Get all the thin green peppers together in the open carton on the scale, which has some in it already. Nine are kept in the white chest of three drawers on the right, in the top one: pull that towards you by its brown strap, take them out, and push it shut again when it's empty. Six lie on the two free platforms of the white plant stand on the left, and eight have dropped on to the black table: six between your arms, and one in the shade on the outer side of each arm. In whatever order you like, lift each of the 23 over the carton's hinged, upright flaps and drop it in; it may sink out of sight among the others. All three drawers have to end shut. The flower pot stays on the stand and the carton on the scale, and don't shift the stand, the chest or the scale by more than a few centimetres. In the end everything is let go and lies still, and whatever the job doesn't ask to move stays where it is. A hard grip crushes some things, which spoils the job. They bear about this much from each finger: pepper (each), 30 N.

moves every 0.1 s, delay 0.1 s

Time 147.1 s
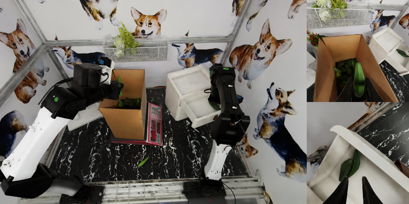C549 R588655386536593510454527415027 L460602367532549581595484472032

R507536510493499503500 L505503474501509507500
R504533503494498503500 L509504451503517510500
R501528501496498503500 L511503433504524511500
R499518501498498502500 L511509420503528510500
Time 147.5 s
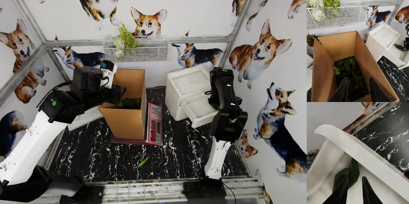C549 R590664386535594501453519414027 L463603360538550578592490462040

R499510503 L512514417502531510500
R499503507501498502506 L515537429497528512500
R500502508501498502506 L517557443492524514500
R500504508 L517576462487516518495
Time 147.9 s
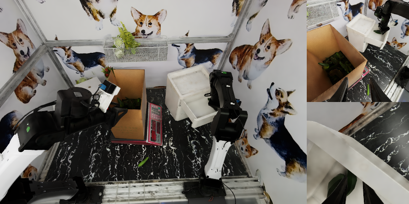C549 R591667386535594499453517414030 L468607335556551565576498435040

R500505508 L517583473485512519495
R499508506 L515583481485508519495
R499510505 L514583485485505518500
R498510504 L516582487485503516500
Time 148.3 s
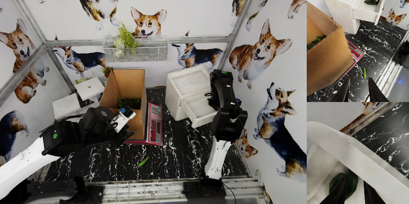C549 R592667387535594500453518414032 L473632327552571548567501426035

R498508503 L517581489486501514500
R497504503500498502495 L516580490486498512500
R497503503499498502495 L516579490487496510500
R497503502499498502494 L514578490488495509500
